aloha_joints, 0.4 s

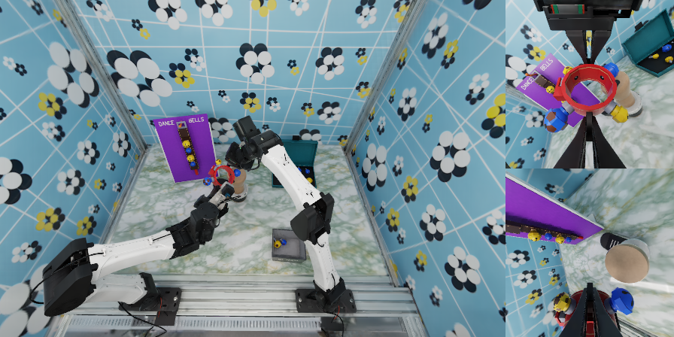R joints 35 124 138 -67 -14 56, 416 36 261, 32 54 -78, -17 -78 -61, 8. L joints -55 75 39 19 -50 26, 313 83 229, 98 -6 -19, -17 -78 -61, 8. Camera -110 -53 880, 63 1 -78, 1 -100 0
[-0.963, 1.306, 0.688, 0.340, -0.881, 0.447, 0.09, 0.612, 2.167, 2.401, -1.167, -0.253, 0.971, 0.08]

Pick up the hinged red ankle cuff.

[-0.964, 1.303, 0.686, 0.329, -0.878, 0.445, 0.00, 0.612, 2.167, 2.401, -1.165, -0.254, 0.973, 0.30]
